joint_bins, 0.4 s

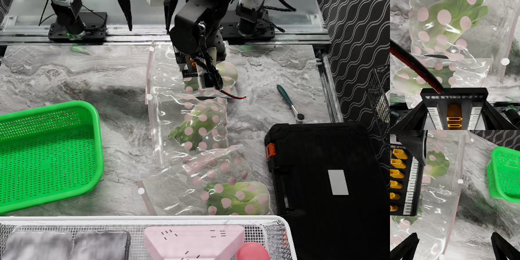R joints 79 96 89 -73 44 55, 177 0 225, 70 -1 -71, 24 -94 25, 93. L joints -31 99 96 -80 8 -42, 281 116 194, 2 -16 -99, 21 -96 16, 70. Camera 677 113 716, -38 0 -92, 1 100 0

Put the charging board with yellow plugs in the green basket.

128 128 128 128 128 128 255 105 155 162 126 125 102 80
